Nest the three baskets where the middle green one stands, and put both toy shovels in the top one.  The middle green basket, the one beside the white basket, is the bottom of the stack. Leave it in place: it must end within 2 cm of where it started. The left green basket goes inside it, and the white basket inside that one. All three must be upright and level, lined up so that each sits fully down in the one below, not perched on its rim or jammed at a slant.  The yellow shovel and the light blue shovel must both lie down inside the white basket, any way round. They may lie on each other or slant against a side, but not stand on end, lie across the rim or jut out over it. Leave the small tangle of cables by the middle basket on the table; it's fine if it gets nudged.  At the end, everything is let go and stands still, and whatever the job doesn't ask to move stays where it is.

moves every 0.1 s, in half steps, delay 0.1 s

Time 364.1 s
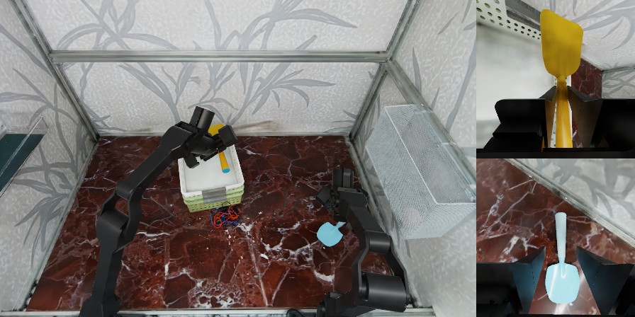C550 R587709361540586532562501422050 L483678407538576553584448515014

L501530502496500508490
L501534502496500508490
L501532502496500508490
L500522500
L500520500498500504490
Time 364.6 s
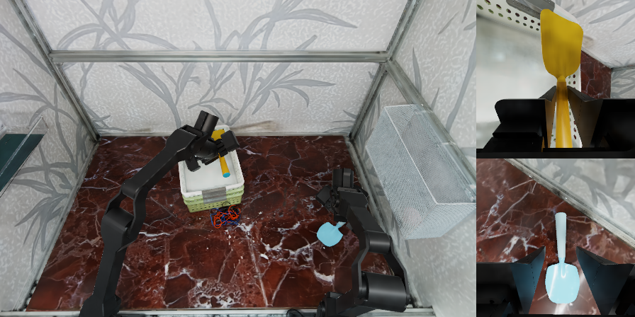C550 R587709361540586532562501422050 L483685406533580550587454516014

L500526500498500507490
L501528502496500508490
L501530502496502508490
L500526500498502507490
L498526501498500507490
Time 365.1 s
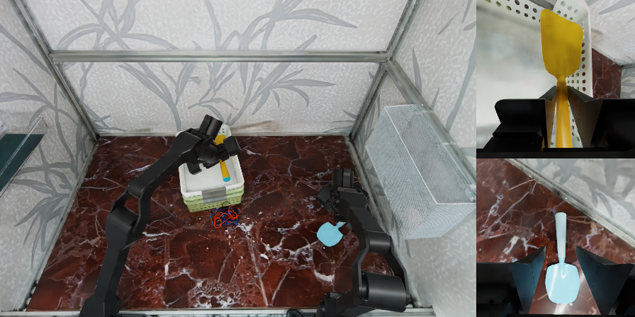C550 R587709361540586532562501422050 L483691406529583548590459517014

L500526500496500505490
L501520502496500505490
L498516501
L500512500
L500514500498502504490
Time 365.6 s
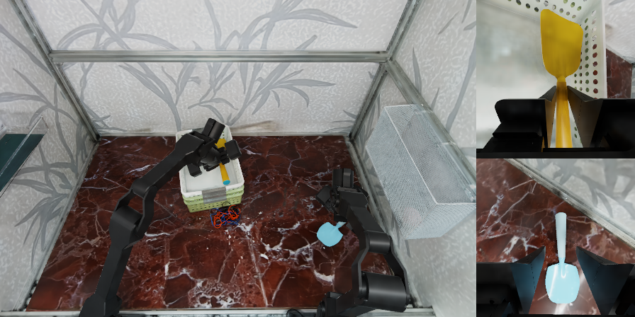C550 R587709362540586532562501422050 L483696406526585546591463518014

L500514500
L498512501
L500514503500500503490
L498512501
L500512500498500504490
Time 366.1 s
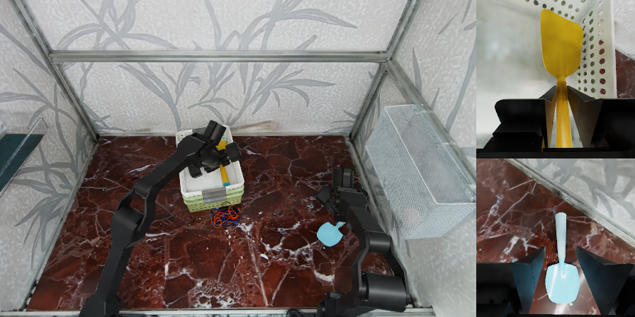C550 R587709362540586532562501422050 L483699406524586545592465517014

L500510500
L501510502
L498510501500500503490
L500510500
L498510501498500504490
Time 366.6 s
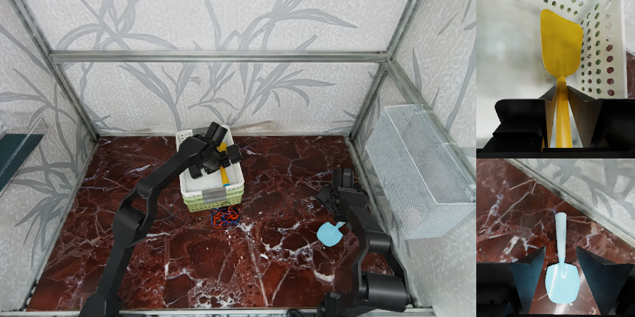C550 R587709362540586532562501422050 L483701406523587544593467517014

L498510501
L498510501
L500512500497500502490
L500506500
hold
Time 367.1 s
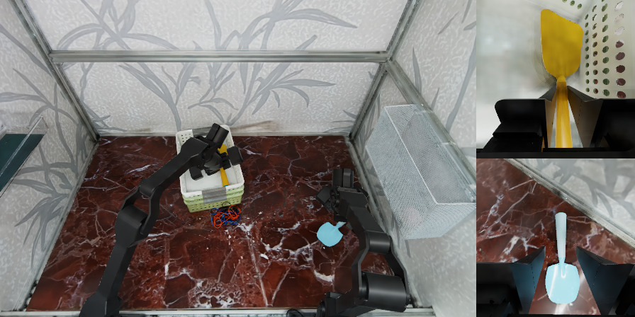C550 R587709362540586532562501422050 L483703406521588542594469517014

hold
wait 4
L498502501500500500516
L498500501500500500516
L500500500500500500515
hold
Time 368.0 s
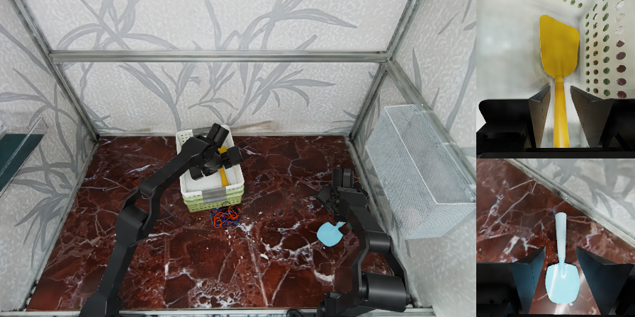C550 R587709362540586532562501422050 L483703406521588543594469517028

hold
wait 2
L498494501502500499500
L500482500504500495500
L502452499506498488500
L500426500509496483500
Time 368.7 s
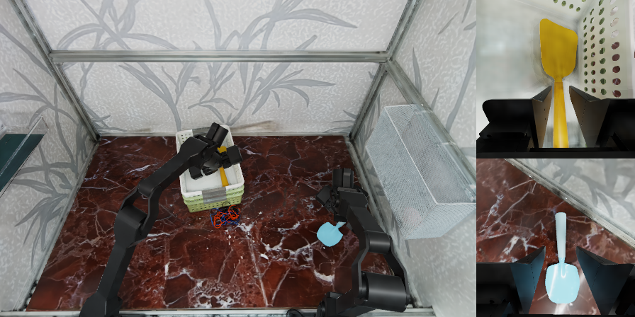C550 R587709361540586532562501422050 L483700406524586544593466517028

L491408492513498480500
L482406486514498482500
L460416470514500492540
L438426459514502502540
L424436450513504510527
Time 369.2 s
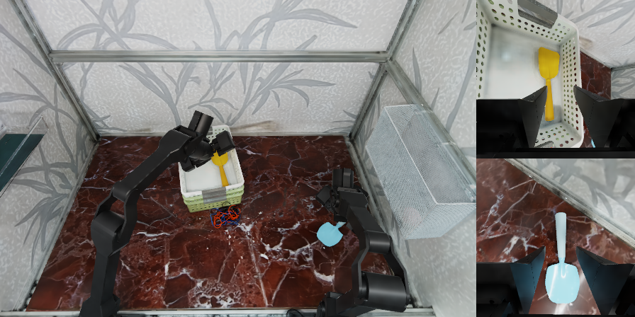C550 R587709361540586532562501422050 L476677401532578554588455513065

L420438448514504515506
L417440445514502515500
L417440445514502515500
L417440445512502516500
L419438444512502516500
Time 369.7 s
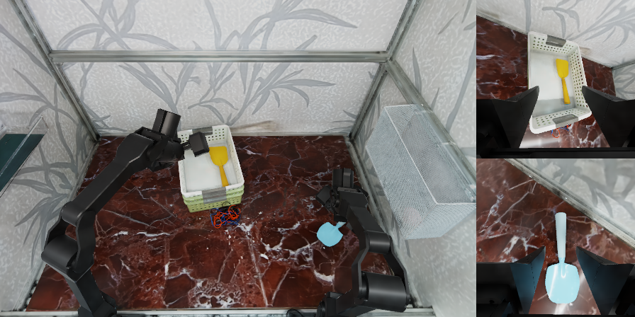C550 R587709361540586532562501422050 L455661388525574562593465505070

L418440442511502517500
L416442443511502517500
L417440445511502517500
L417438445509502518500
L423442446509500518500
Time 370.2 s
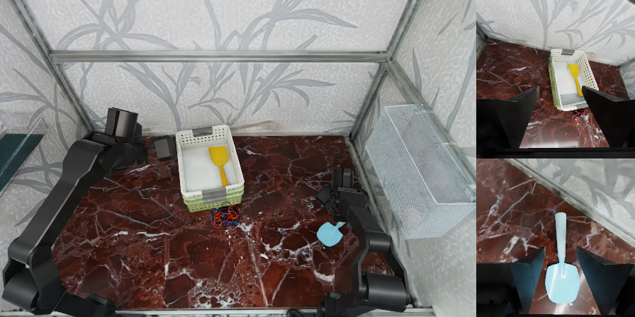C550 R587709361540586532562501422050 L434645375516571568598478500070

L426442449509500518500
L446458463507502512500
L463472475504500509500
L486488488
L495494496
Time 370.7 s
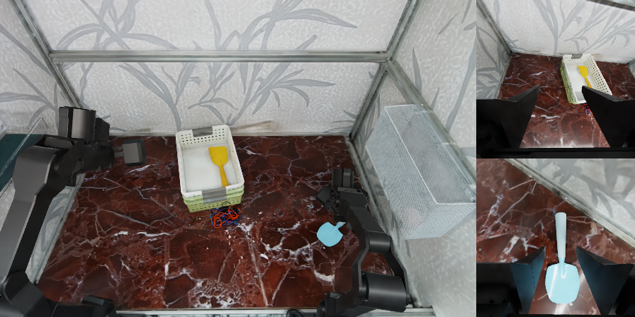C550 R587709361540586532562501422050 L422635366509569572599488499070

hold
hold
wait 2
R502506499
R502510499
R502520499
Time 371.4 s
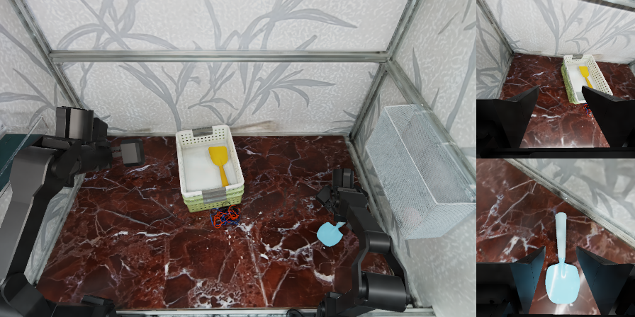C550 R588710362540586533562501422050 L421635367509569572599488499070

R502522499
R502524499
R503524498
R503526498498498501500
R502526499
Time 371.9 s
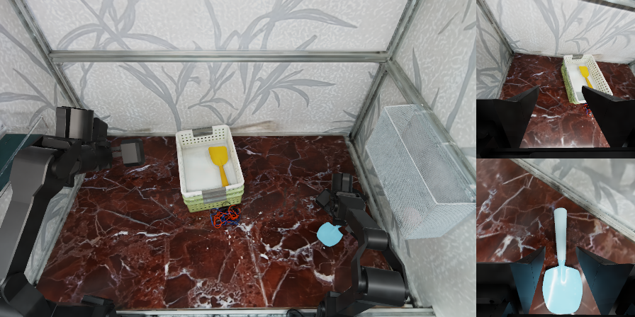C550 R588715361539586533562501422050 L421635367509569572599488499070

R504526499
R503526498
R502520499
R502516499
R502510499500498500460
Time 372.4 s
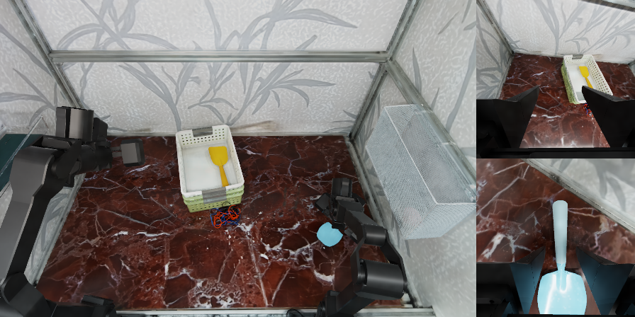C550 R589720361539586533563501422050 L421635367509569572599488499070

R500504500500498500460
R499502498500500500465
R499500498500500500484
R500500500500500500486
R500502500500500500486
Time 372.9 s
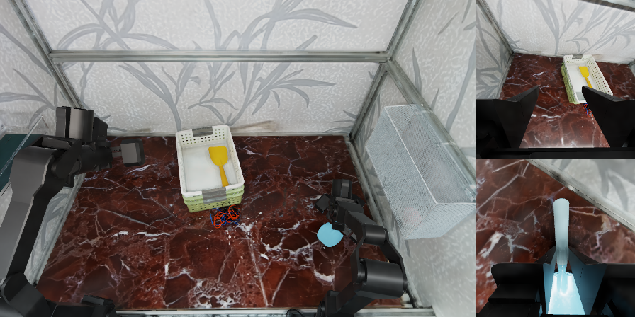C550 R589721361539586533563501423015 L421635367509569572599488499070

R500500500500500500486
R499490498
R500480500
R500454500503502500490
R500432500505502504490
R500414500509504506490
R502408499512504509490
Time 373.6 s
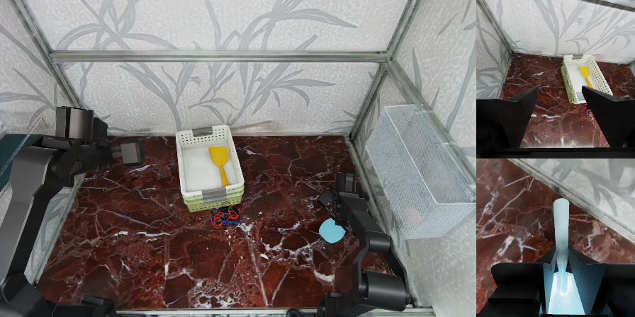C550 R589708361537586535562505422015 L421635367509569572599488499070

R500426500510504507490
R500450500508502504490
R499480498
R500492500
hold
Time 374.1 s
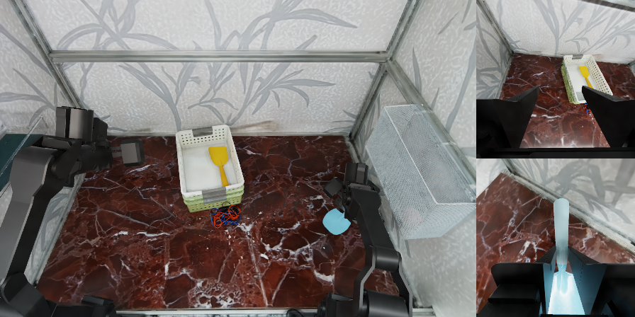C550 R589697361535585540561512421015 L421635367509569572599488499070

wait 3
R498498507
R483490528502492503490
R463480554505484504490
R443470577509478506490
R417464596512472509490
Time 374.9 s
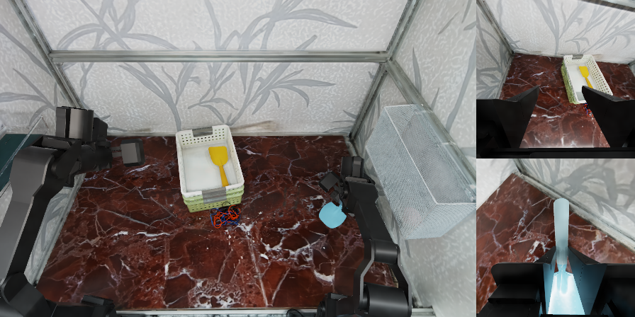C550 R582693371530584545567516428015 L421635367509569572599488499070

R393458610513464510490
R367456616513460513490
R343456615513456513490
R322456606514454515490
R302460591512452516490
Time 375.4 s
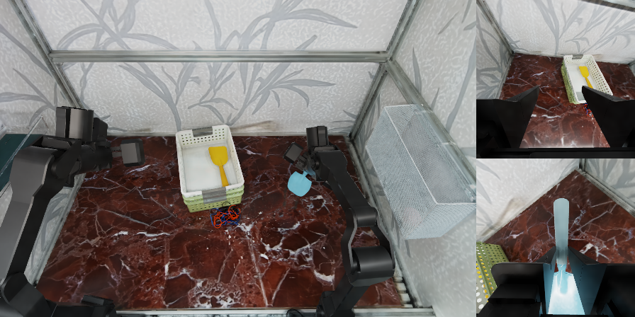C550 R547683399502580560585531457015 L421635367509569572599488499070

R289464570512452519490
R285470548511452517490
R285476526509454516490
R295478505509456516490
R315486488507460515490
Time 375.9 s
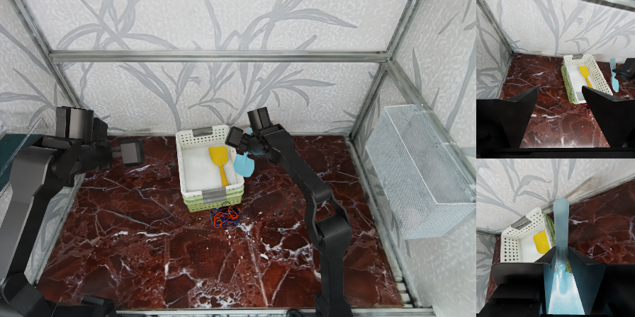C550 R493676410465572561589546497015 L421635367509569572599488499070

R337490478504466512490
R368492472503472510490
R405496474502478509490
R444498483501486504490
R478500494
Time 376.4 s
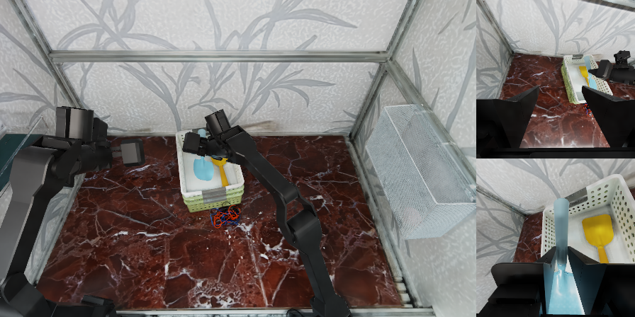C550 R463674404446566552583553518015 L421635367509569572599488499070

hold
hold
hold
hold
R503512500500500497490
R503524500498500494490
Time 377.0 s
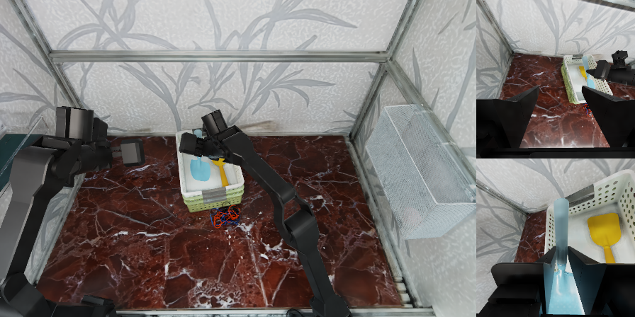C550 R463675404446567552583553518015 L421635367509569572599488499070

R500532500497500492490
R498532501497500492490
R498532501498498491490
R500526500500498493490
R500526500500498493490
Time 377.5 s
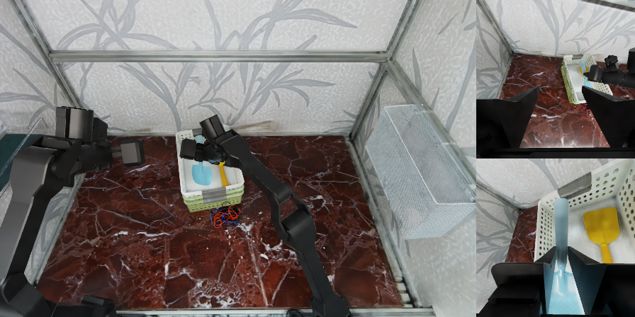C550 R463683404451571550586547517015 L421635367509569572599488499070

R500528500497498492490
R500532500497498492490
R499530498497498492490
R500528500498498491490
R500528500498498491490
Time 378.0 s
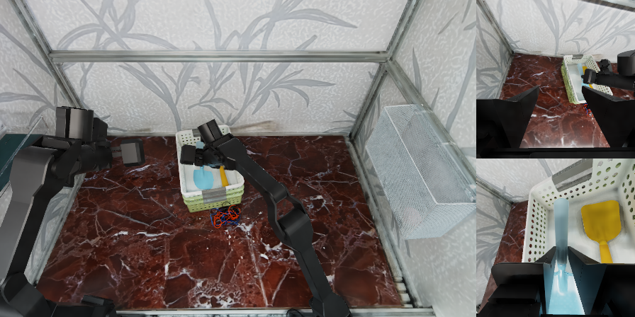C550 R463690404455576548589542518015 L421635367509569572599488499070

R500524500498498494490
R500522500499500496490
R499518498499500496490
R499516498
R498514501499498496490
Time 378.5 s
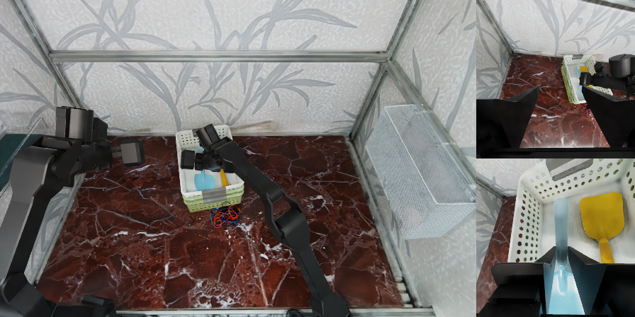C550 R463695403458578547591538518015 L421635367509569572599488499070

R500516500
R500512500499498496490
R499514498
R500510500499500498490
R500510500499500498490
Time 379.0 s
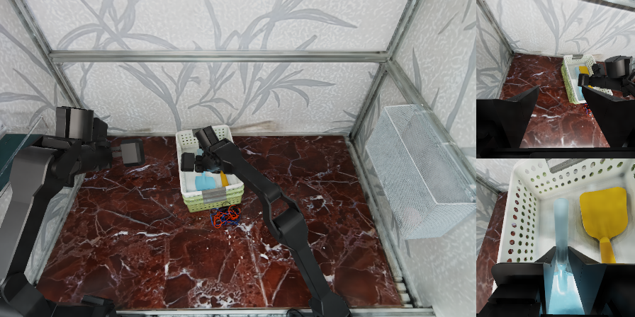C550 R463698403460580545592536519015 L421635367509569572599488499070

R498512501499498496490
R498508501
R500510500
R499510498499500498490
R500510500
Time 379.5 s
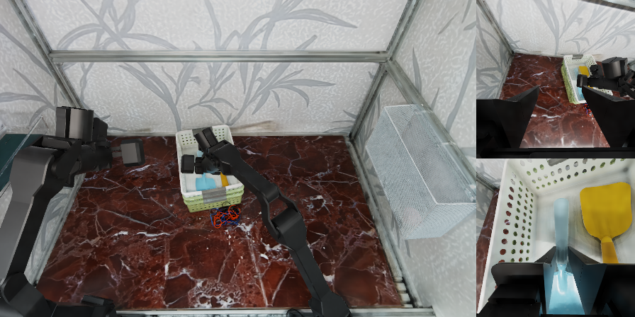C550 R463701403461581545592534519015 L421635367509569572599488499070

R500508500499500496490
R500510500
R500508500
R500510500499498498490
R500508500
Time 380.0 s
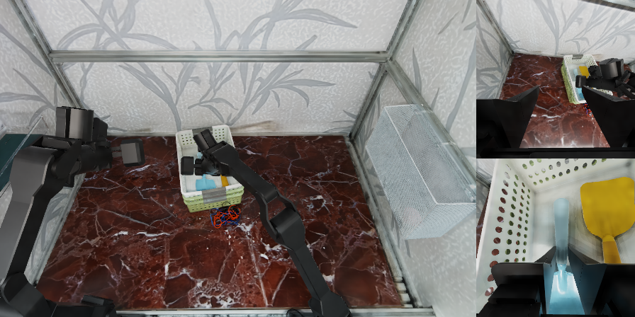C550 R463703403463582544593532519015 L421635367509569572599488499070

hold
hold
hold
R499500498500500500515
R499502498500500500515
R500502500500500500514
